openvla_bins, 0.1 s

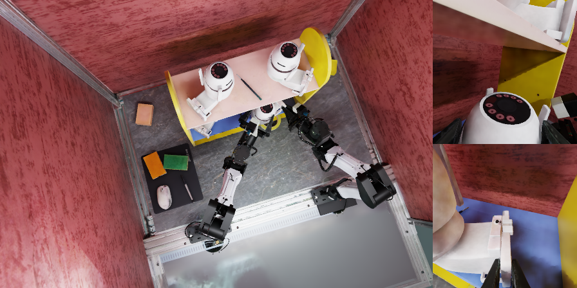R 297 -155 1169, -63 -72 30, 76 -64 7, 10. L 177 -120 1049, 47 -88 -6, 86 47 -20, 77. Camera 1328, 0 -15 -99

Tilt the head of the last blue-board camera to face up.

128 128 128 127 127 129 0 127 130 126 127 128 129 254
